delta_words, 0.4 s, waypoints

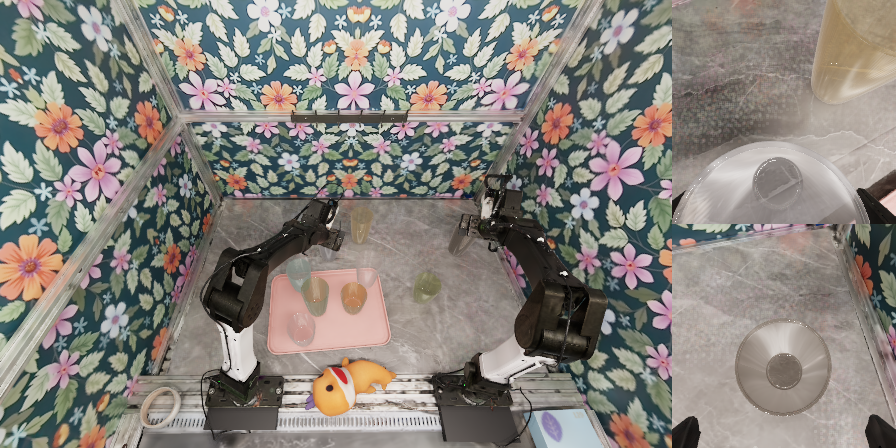R 452 693 548, 12 77 62, 98 1 -19, 92. L -26 761 572, 27 78 56, 90 0 -44, 89. Camera 888, 0 78 63, 100 0 0

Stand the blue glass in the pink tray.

R down 1 tipaway 0 open 1 L right 1 up 4 away 3 tipaway 1 close 16
